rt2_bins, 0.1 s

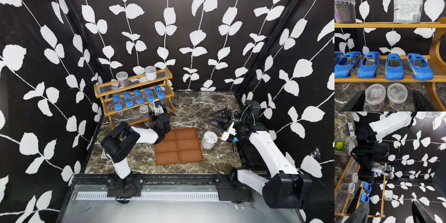R 222 -142 324, 6 100 -1, -4 1 100, 57. L 389 152 216, 92 39 -2, 39 -92 -1, 63. Camera -158 75 873, 61 0 -79, 1 -100 1

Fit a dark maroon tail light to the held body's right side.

0 128 128 128 128 128 128 97 128 128 128 128 128 128 82
